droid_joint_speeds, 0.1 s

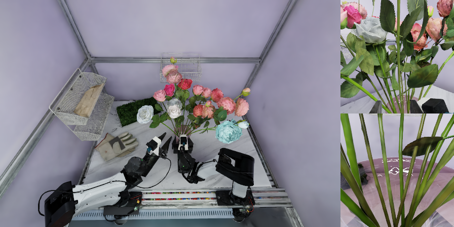R joints 66 107 37 72 67 -3, 291 -22 162, 100 -1 0, -1 -100 1, 68. L joints -58 51 18 51 -19 9, 212 64 306, 75 -61 27, -61 -79 -6, 30. Camera -119 58 888, 63 -1 -78, -1 -100 1

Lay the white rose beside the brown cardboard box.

[0.00, 0.00, 0.00, 0.00, 0.00, 0.00, 0.71, -0.01, 0.04, -0.01, 0.06, -0.01, 0.02, 0.68]
